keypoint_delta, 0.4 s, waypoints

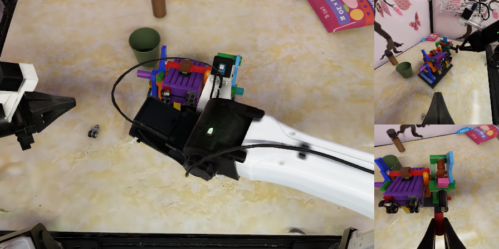R 46 522 255, 16 71 68, 97 0 -22, 14. L -216 479 254, 85 30 44, 46 0 -89, 0. Camera 712, -1 91 41, 100 1 0

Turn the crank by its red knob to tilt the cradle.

R488512502504500499496500501 L501499500500500500500500500
